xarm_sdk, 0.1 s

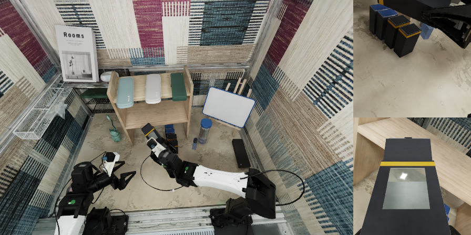R 296 40 246, 87 41 -27, 49 -78 39, 61. L 193 183 219, 58 -71 -40, -66 -69 28, 92. Camera -83 -31 900, 64 -4 -77, -6 -100 0
right.set_servo_cartesian([295.7, 39.7, 245.7, 124.5, -61.6, 83.9])
right.set_gripper_position(561)
left.set_servo_cartesian([193.3, 183.1, 219.0, 145.2, -60.7, -12.5])
left.set_gripper_position(842)

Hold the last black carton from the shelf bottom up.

right.set_servo_cartesian([254.9, 29.1, 252.0, 104.4, -41.2, 114.8])
right.set_gripper_position(541)
left.set_servo_cartesian([206.9, 162.1, 235.5, 115.5, -41.9, 22.5])
left.set_gripper_position(850)
